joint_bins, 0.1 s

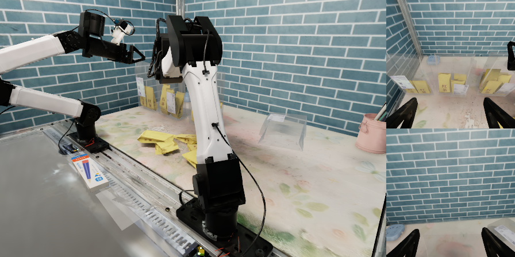R joints 62 121 87 46 63 -9, 387 100 292, 100 -3 9, -3 -100 -4, 81. L joints -3 26 41 -31 -3 -1, 235 301 292, 96 1 -27, 1 -100 0, 88. Camera -292 -502 377, 67 63 -39, 68 -73 0

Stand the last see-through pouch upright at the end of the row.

127 121 115 133 128 136 224 128 128 128 128 128 128 244
